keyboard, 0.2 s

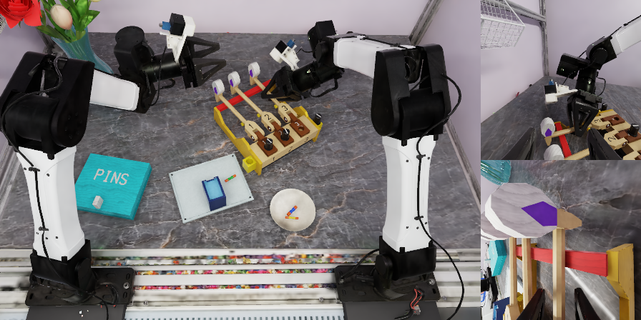R 84 649 580, -77 63 3, 59 70 40, 28. L -46 520 585, 96 -3 28, 28 -1 -96, 50. Camera 709, 1 86 51, 100 -1 0

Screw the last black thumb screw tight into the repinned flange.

R> d6 r6 s2 k2
